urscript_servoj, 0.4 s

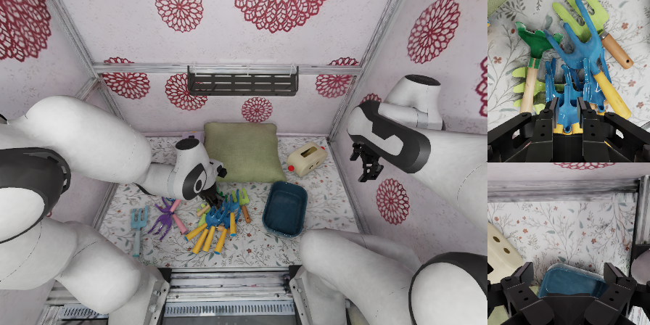R joints -10 -42 -14 -156 -10 115 31, 297 -441 302, 0 1 -100, -100 4 0, 85. L joints -32 -8 -8 -163 -26 155 -31, 271 66 109, -8 -15 -99, -50 -85 17, 23. Camera -129 -35 868, 63 -2 -78, -2 -100 1
servoj([-0.1790, -0.7250, -0.2361, -2.7248, -0.1665, 2.0067, 0.5364]) # right
rq_move(0) # right
servoj([-0.5632, -0.1360, -0.1425, -2.8512, -0.4550, 2.7098, -0.5408]) # left
rq_move(185) # left

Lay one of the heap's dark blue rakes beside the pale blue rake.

servoj([-0.5830, -0.0657, -0.1487, -2.8582, -0.5232, 2.7852, -0.4901]) # left
rq_move(186) # left
